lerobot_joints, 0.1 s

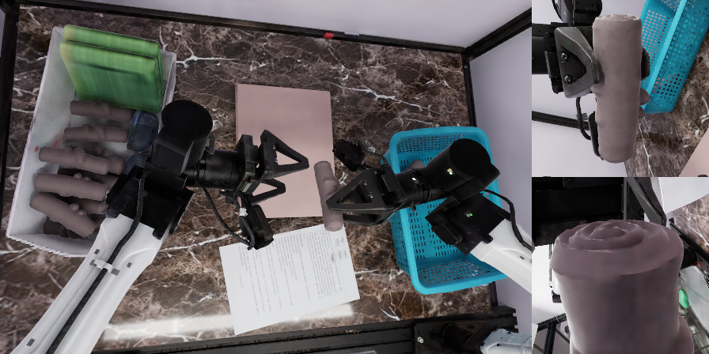R joints 37 108 75 18 -68 96, 305 -7 246, -22 97 -10, -35 -18 -92, 32. L joints -26 106 74 10 66 91, 356 60 236, -5 -99 -16, -34 17 -93, 80. Camera 289 202 702, 13 -22 -97, -2 -98 22
{"right_j1.pos": 36.9, "right_j2.pos": 108.3, "right_j3.pos": 74.6, "right_j4.pos": 17.6, "right_j5.pos": -68.2, "right_j6.pos": 96.5, "right_grip.pos": 33, "left_j1.pos": -25.9, "left_j2.pos": 105.7, "left_j3.pos": 74.2, "left_j4.pos": 10.0, "left_j5.pos": 65.6, "left_j6.pos": 91.2, "left_grip.pos": 83}

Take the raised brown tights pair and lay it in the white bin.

{"right_j1.pos": 36.8, "right_j2.pos": 108.0, "right_j3.pos": 74.7, "right_j4.pos": 16.6, "right_j5.pos": -68.0, "right_j6.pos": 96.0, "right_grip.pos": 0, "left_j1.pos": -29.0, "left_j2.pos": 108.7, "left_j3.pos": 69.7, "left_j4.pos": 31.5, "left_j5.pos": 63.6, "left_j6.pos": 79.1, "left_grip.pos": 84}
